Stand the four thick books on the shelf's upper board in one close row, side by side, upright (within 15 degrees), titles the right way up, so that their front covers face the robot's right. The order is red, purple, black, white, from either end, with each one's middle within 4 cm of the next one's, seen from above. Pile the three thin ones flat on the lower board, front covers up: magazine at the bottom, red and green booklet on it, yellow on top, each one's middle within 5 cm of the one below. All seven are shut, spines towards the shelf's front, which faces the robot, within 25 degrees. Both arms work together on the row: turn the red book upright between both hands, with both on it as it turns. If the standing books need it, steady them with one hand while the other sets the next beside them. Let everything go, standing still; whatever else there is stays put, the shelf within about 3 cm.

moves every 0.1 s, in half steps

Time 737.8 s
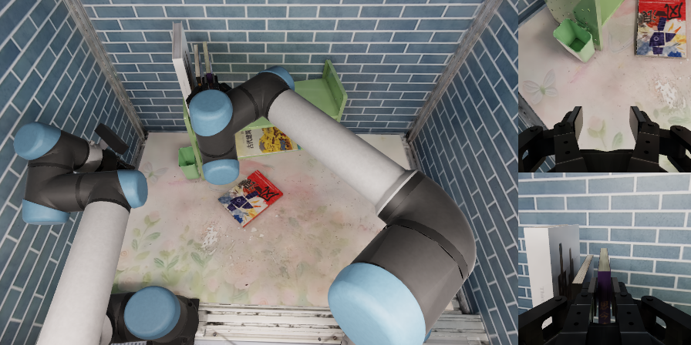C556 R465628411483500599599498517013 L410676368526591532572504431047

hold
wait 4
R491508501
R482516501
R473522502499500503490
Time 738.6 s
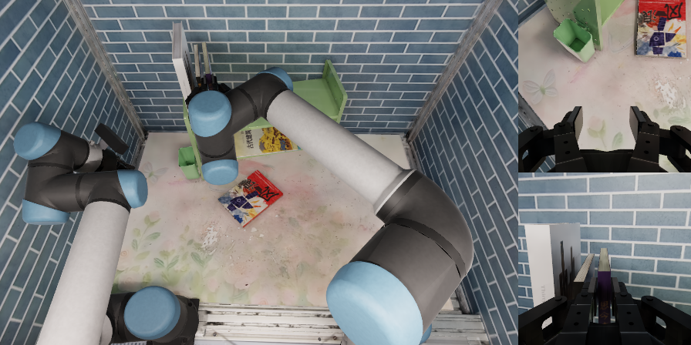C556 R464630411483500598598498517013 L410676368526591532572504431047

R474520499
R471516498
R472510495
R469506495
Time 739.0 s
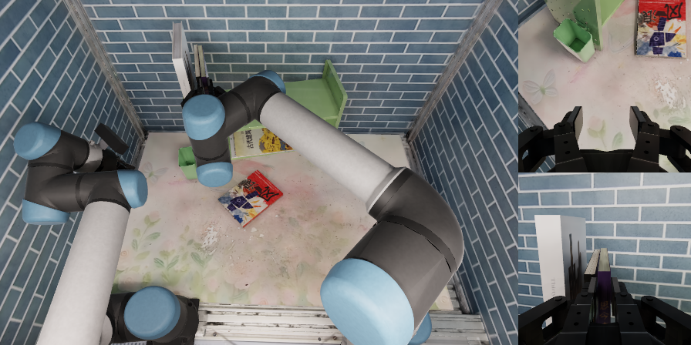C556 R460632411483500598598499517013 L410676368526591532572504431047

R469504495
R471506494
R475508493
R481506495
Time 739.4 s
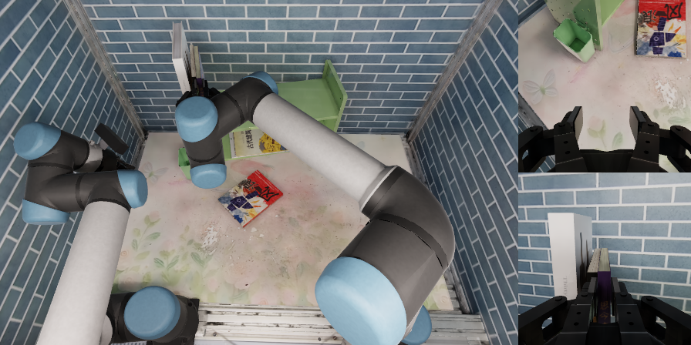C556 R457632411483499599599499517013 L410676368526591532572504431047

R488506495
R495504499500500500514
R499504498
R502504499500500500508
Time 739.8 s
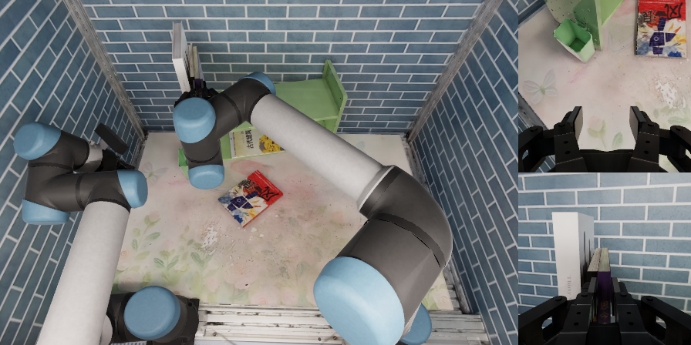C556 R456632410483499599599499517013 L410676368526591532572504431047

R504504500500500500508
R506504499500500500508
R507504500
R509498488
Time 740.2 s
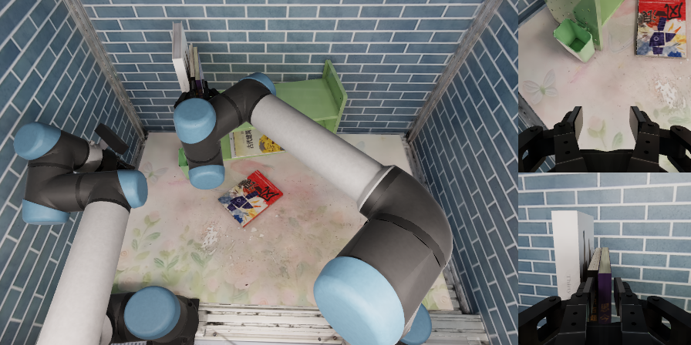C556 R457633411483499599599500517022 L410676368526591532572504431047

R510492478500500500505
R512488465
R513484458
R512484456
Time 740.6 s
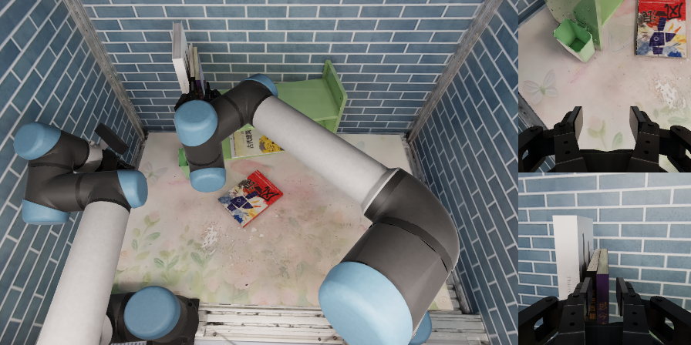C556 R458631408483499599599500517025 L410676368526591532572504431047

R511484455501504495500
R510486457504506491500
R510488457507508489500
R509490460508508486500
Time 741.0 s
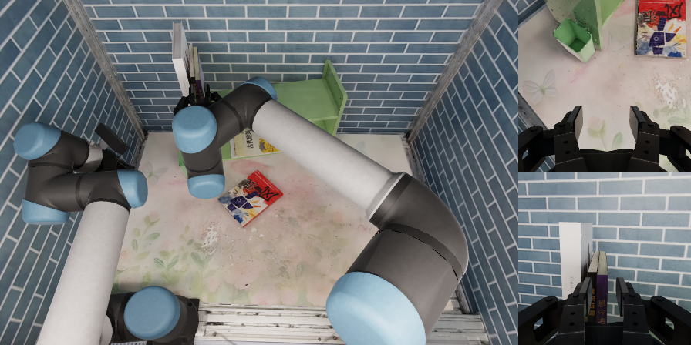C556 R458630404484498599599497516025 L410676368526591532572504431047

R508490463509508488500
R507492473507506489500
R508494474511508487500
R507496475512510484500
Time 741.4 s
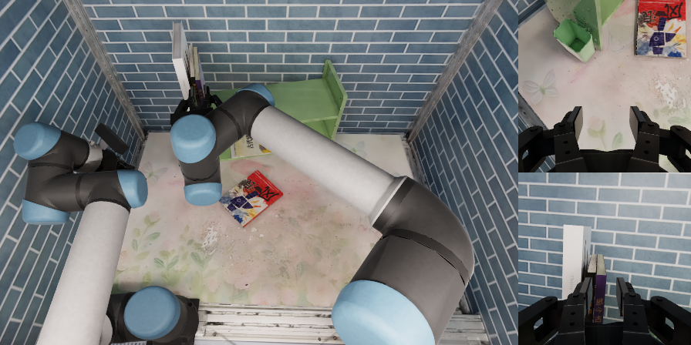C556 R459629400488495599599491512025 L410676368526591532572504431047

R507496475514512480500
R507496475514512480500
R508496477514512480500
R508496477512512481500
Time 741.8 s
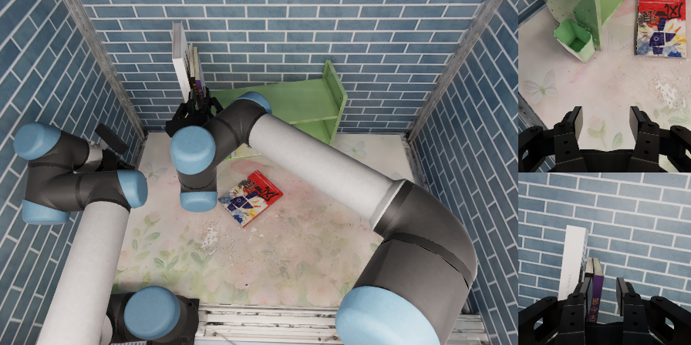C556 R459628398491490599598483507025 L410676368526591532572504431047

R507496480513510483500
R507498480512510484500
R506498483510508485500
R506498483509508488500
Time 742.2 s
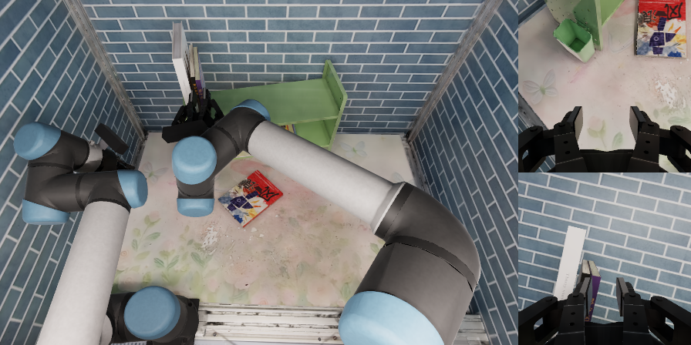C556 R460628396495485599597476501025 L410676368526591532572504431047

R505498485507506489500
R505498485507506492500
R505498485507506492500
R505498485507506492500
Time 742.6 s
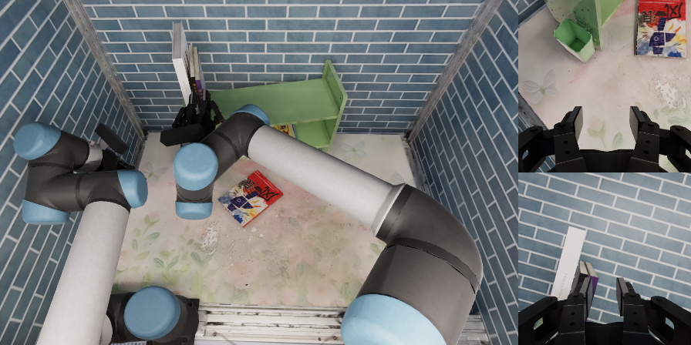C556 R460628395497482598596472498025 L410676368526591532572504431047

R506498487507506492500
R505498488506506490500
R505498488506506490500
R504500486506506490500
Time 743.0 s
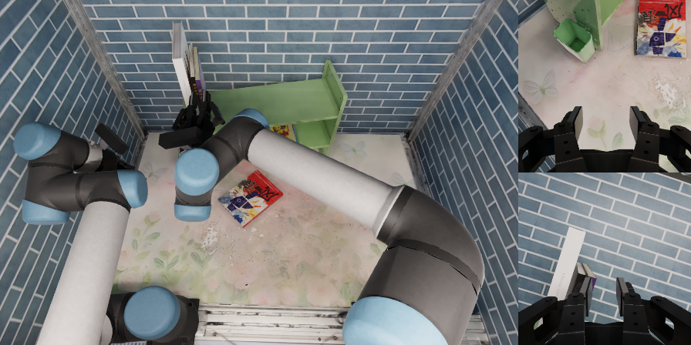C556 R460627394498479598595468495025 L410676368526591532572504431047

R504500486507506492500
R505500485507506492500
R505498485507506492500
R505498488504514447500
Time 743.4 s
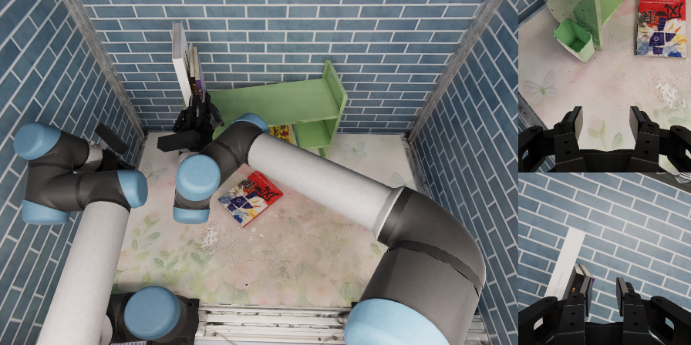C556 R460627393500476597593464491025 L410676368526591532572504431047

R504500491504526403500
R503500494502534363500
R503500494500542336500
R504500495498546321500
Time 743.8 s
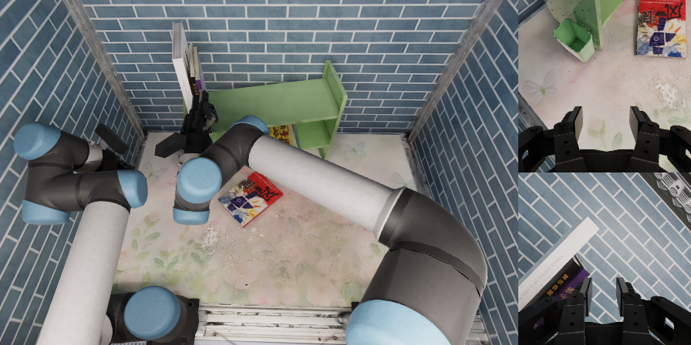C556 R461627393500475597564425481025 L410676368526591532572504431047

R504500495499548314500
R504500495499550307500
R502500496498550300500
R502500496498540341500
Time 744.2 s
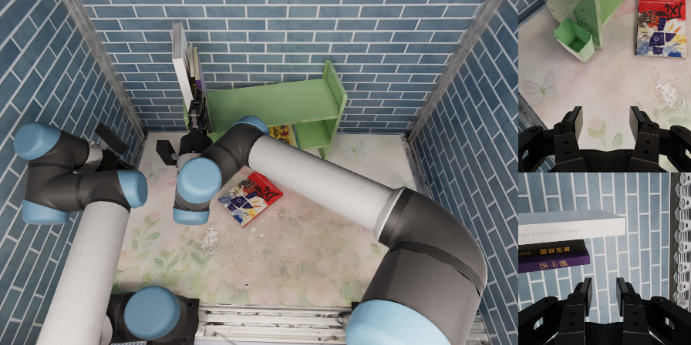C556 R461627393500475597506403475025 L410676368526591532572504431047

R502500496500530380500
R502500496500520419500
R502500496499512454500
R504500495499506478500
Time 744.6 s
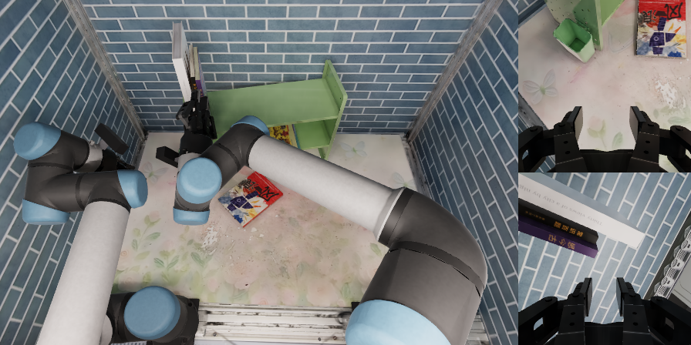C556 R461627393500475597457412478025 L410676368526591532572504431047

R504500495499502491500
R504500495
R502498496
R502500496
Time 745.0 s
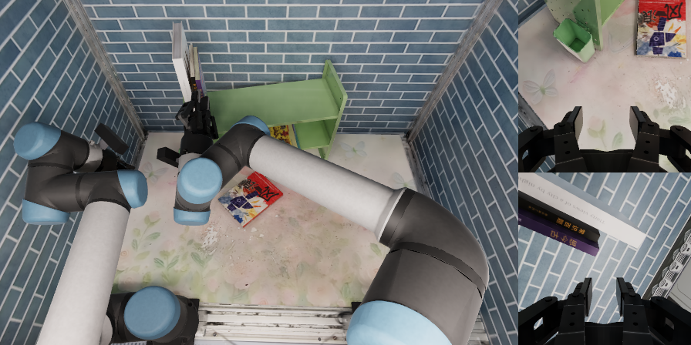C556 R461627392500475597454414478025 L410676368526591532572504431047

hold
hold
hold
hold
hold
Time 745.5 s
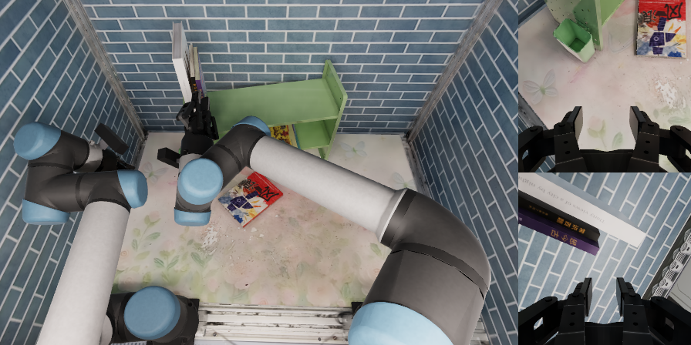C556 R461627392500476597454414478025 L410676368526591532572504431047

R501500502500502500500
R515504505500506504500
R532510511501512509500
R556520516500522516500
R584530521502530524500
